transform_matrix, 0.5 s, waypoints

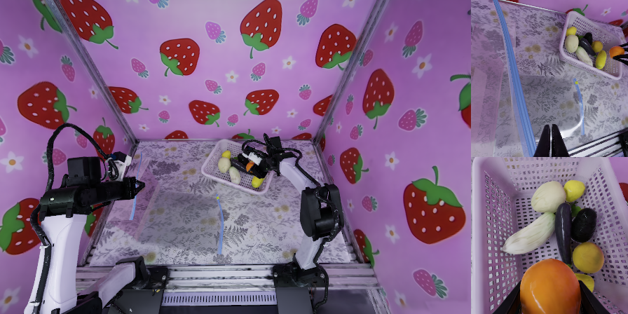R 429 -149 151, 40 48 -78, 83 -55 9, 53. L 239 265 318, 59 -36 -72, -14 -93 34, 3. Camera -110 -59 900, 63 -1 -78, -1 -100 0
right matrix: 0.384 0.830 0.404 0.429 0.682 -0.550 0.481 -0.149 0.622 0.091 -0.778 0.151; gripper: 0.053
left matrix: 0.794 -0.139 0.592 0.239 0.103 -0.929 -0.355 0.265 0.600 0.343 -0.723 0.318; gripper: 0.003

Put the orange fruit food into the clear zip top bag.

right matrix: 0.347 0.838 0.421 0.421 0.612 -0.543 0.575 -0.103 0.711 0.058 -0.701 0.188; gripper: 0.012
left matrix: 0.794 -0.139 0.592 0.239 0.103 -0.929 -0.355 0.265 0.600 0.343 -0.723 0.319; gripper: 0.000
